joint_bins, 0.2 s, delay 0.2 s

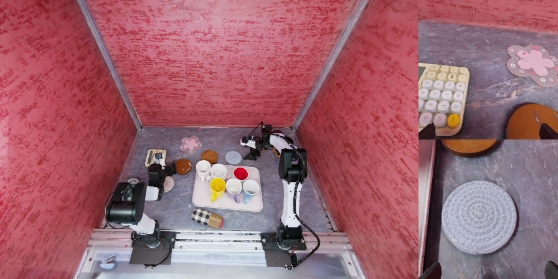R joints 1 134 108 -53 -43 -78, 481 -181 60, 12 67 -73, 99 -13 4, 93. L joints 0 89 19 48 -1 -6, 382 301 85, 93 0 -37, 3 -100 9, 95. Camera -149 37 928, 64 1 -76, 1 -100 0

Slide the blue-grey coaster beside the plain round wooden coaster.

128 129 129 128 127 127 250 128 128 128 128 128 128 255
